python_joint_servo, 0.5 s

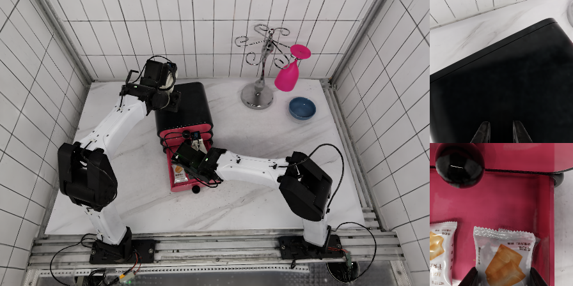R joints 61 113 81 -36 24 44, 277 54 77, 52 10 -85, 21 -98 2, 43. L joints -18 104 93 -39 -1 -1, 469 150 200, 60 -19 -78, -31 -95 0, 22. Camera -109 22 884, 50 -2 -86, -3 -100 1
right.servo_j([1.056, 1.972, 1.414, -0.632, 0.414, 0.762])
right.gripper.move(0.043)
left.servo_j([-0.319, 1.820, 1.627, -0.685, -0.012, -0.012])
left.gripper.move(0.022)

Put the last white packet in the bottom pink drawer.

right.servo_j([1.120, 2.060, 1.560, -0.691, 0.494, 0.858])
right.gripper.move(0.041)
left.servo_j([-0.321, 1.848, 1.610, -0.704, -0.005, -0.008])
